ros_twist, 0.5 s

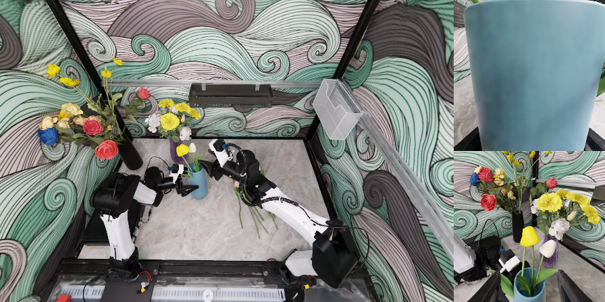R 323 19 334, 55 83 -7, 83 -55 -1, 57. L 357 88 127, 22 -98 -2, -98 -22 2, 86. Camera -128 -65 886, 66 1 -75, 1 -100 0

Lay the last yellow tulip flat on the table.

right_twist: {linear: {x: 0.073, y: 0.109, z: -0.023}, angular: {x: -0.02, y: 0.03, z: -0.01}}
right_gripper: {position: 0.055}
left_twist: {linear: {x: 0.000, y: 0.000, z: 0.000}, angular: {x: 0.00, y: 0.00, z: 0.00}}
left_gripper: {position: 0.070}
